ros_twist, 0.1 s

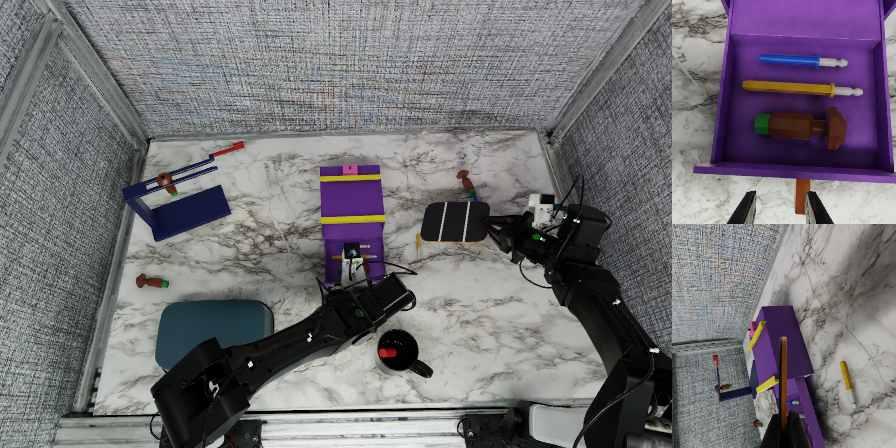R 398 -271 160, 68 59 -43, -26 -36 -90, 4. L 286 14 84, 59 4 -81, 5 -100 -1, 29. Camera 32 49 914, 44 -1 -90, -2 -100 0

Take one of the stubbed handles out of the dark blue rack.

right_twist: {linear: {x: 0.143, y: 0.033, z: 0.002}, angular: {x: 0.35, y: -0.21, z: 0.23}}
right_gripper: {position: 0.000}
left_twist: {linear: {x: 0.071, y: 0.117, z: 0.043}, angular: {x: 0.09, y: -0.31, z: 0.22}}
left_gripper: {position: 0.030}
